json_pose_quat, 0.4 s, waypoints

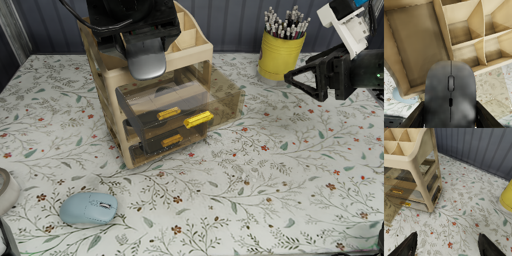R 279 -188 231, 65 63 -43, 68 -74 -5, 72. L 245 86 295, 45 -4 -89, 19 -97 14, 55. Camera -133 30 497, 71 -3 -70, -4 -100 1
{"right": {"position": [0.279, -0.188, 0.231], "rotation": [0.213, -0.791, -0.295, -0.492], "gripper": 0.072}, "left": {"position": [0.245, 0.086, 0.295], "rotation": [0.047, 0.966, 0.110, 0.228], "gripper": 0.055}}

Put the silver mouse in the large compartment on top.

{"right": {"rotation": [0.213, -0.791, -0.294, -0.493]}, "left": {"position": [0.269, 0.112, 0.320], "rotation": [0.061, 0.918, 0.258, 0.295], "gripper": 0.045}}
